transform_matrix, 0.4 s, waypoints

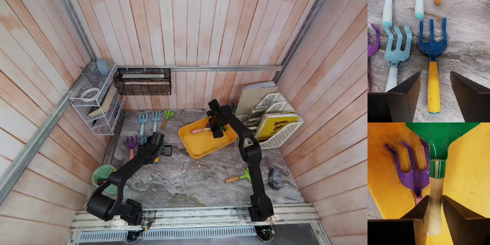R 502 -141 79, 26 7 -96, -95 -16 -27, 13. L 341 222 92, 59 7 -80, 0 -100 -9, 38. Camera -111 67 892, 63 -2 -77, -2 -100 0
right matrix: 0.176 -0.948 0.264 0.502 -0.984 -0.165 0.065 -0.141 -0.019 -0.271 -0.962 0.079; gripper: 0.013
left matrix: 0.805 0.001 0.594 0.341 -0.050 -0.996 0.069 0.222 0.592 -0.085 -0.802 0.092; gripper: 0.038

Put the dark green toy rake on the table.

right matrix: 0.177 -0.941 0.287 0.494 -0.984 -0.163 0.072 -0.140 -0.021 -0.295 -0.955 0.113; gripper: 0.000
left matrix: 0.805 0.000 0.594 0.341 -0.050 -0.996 0.069 0.222 0.592 -0.085 -0.802 0.092; gripper: 0.037
